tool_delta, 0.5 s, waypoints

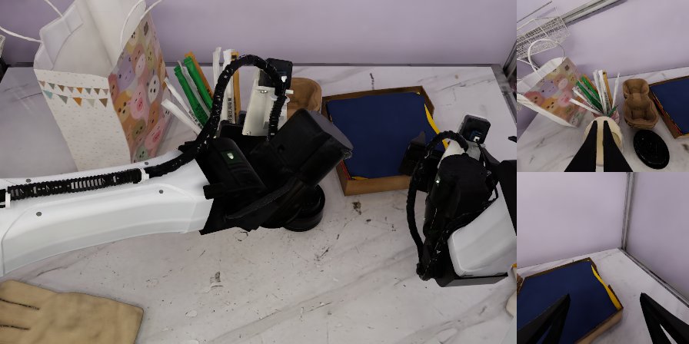R 312 605 513, 32 14 94, 94 4 -33, 93. L -20 473 453, -19 30 94, 95 29 10, 4. Camera 722, -1 79 61, 100 1 0

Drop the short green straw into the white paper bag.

R500500500 L469543495516498507499
